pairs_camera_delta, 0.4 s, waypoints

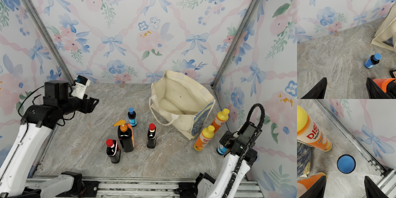R 407 206 697, 41 13 90, 75 51 -42, 60. L -273 0 688, 30 -20 93, 92 30 -23, 65. Camera 856, 0 -64 -77

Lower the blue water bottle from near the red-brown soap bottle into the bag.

R: position x=+20 y=+8 z=+41 rotation rx=+0.4 ry=+0.1 rz=-0.2 grip=-1 | L: position x=+0 y=+0 z=+0 rotation rx=+0.0 ry=+0.0 rz=-0.1 grip=-1
